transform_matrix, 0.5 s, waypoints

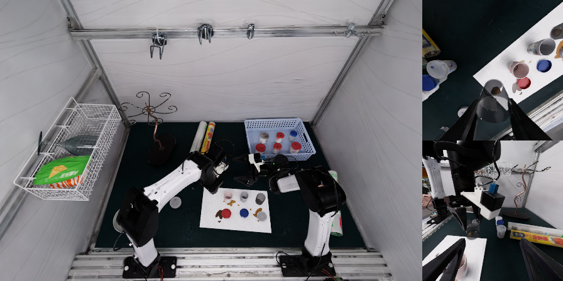R 350 -46 153, 3 100 4, 100 -3 5, 88. L 288 61 119, 12 -17 -98, -70 -71 4, 49. Camera -83 62 905, 62 0 -78, -1 -100 -1
right matrix: -0.048 0.998 0.031 0.350 -0.038 -0.033 0.999 -0.046 0.998 0.047 0.039 0.153; gripper: 0.088
left matrix: 0.705 -0.698 0.123 0.288 -0.679 -0.715 -0.169 0.061 0.206 0.036 -0.978 0.119; gripper: 0.049

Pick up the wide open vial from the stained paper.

right matrix: -0.056 0.996 -0.069 0.344 -0.111 0.062 0.992 0.032 0.992 0.063 0.107 0.144; gripper: 0.085
left matrix: 0.832 -0.508 0.223 0.339 -0.335 -0.781 -0.527 0.104 0.442 0.364 -0.820 0.174; gripper: 0.041
